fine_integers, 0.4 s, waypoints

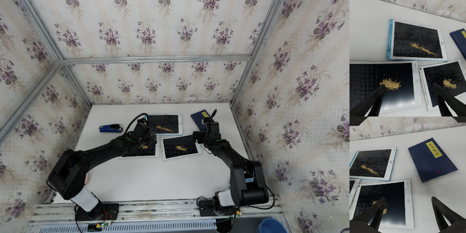R 380 -254 98, 70 17 -69, 10 -98 -14, 90. L 367 73 99, 63 -18 -75, -2 -98 22, 90. Camera -125 -70 894, 63 -3 -77, -3 -100 1
38009,-25362,9825,-27414,-495,-11418,9040,36671,7276,9930,27567,804,9846,9040

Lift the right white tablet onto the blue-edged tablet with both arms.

37126,-21831,6325,-27863,-1369,-5622,9040,34890,-1169,6930,28224,2876,6209,9040
